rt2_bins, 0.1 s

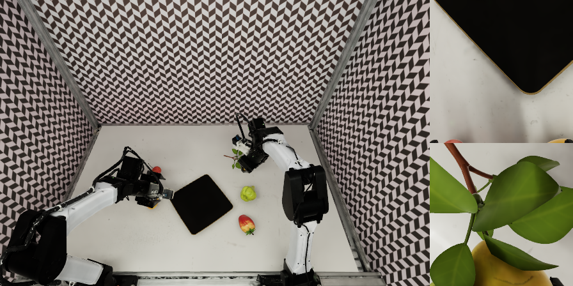R 417 -194 95, 16 17 -97, 67 -74 -2, 54. L 319 162 77, 38 -43 -82, -84 20 -50, 80. Camera -112 -58 886, 64 0 -77, 0 -100 0

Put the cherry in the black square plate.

0 128 128 128 128 128 128 218 136 133 129 129 138 138 30
